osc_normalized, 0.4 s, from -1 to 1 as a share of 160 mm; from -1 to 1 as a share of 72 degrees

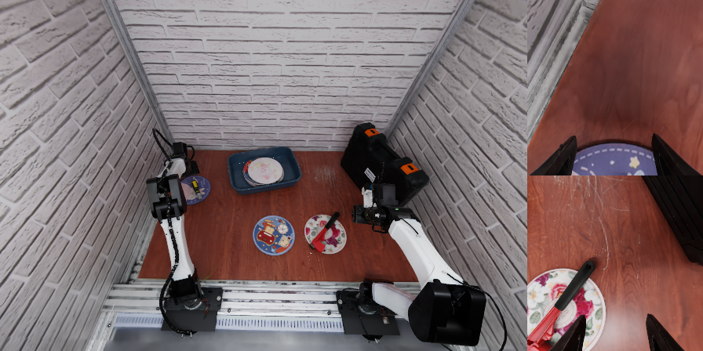R 287 -323 136, 50 -5 -87, -8 -100 1, 55. L 566 462 33, 47 22 -86, 43 -90 0, 70. Camera -127 59 886, 63 1 -78, 2 -100 1

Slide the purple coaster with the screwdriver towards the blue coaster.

[0.000, 0.000, 0.000, 0.000, 0.000, 0.000, -0.14, -0.010, -0.005, -0.089, -0.002, 0.003, 0.000, -0.47]
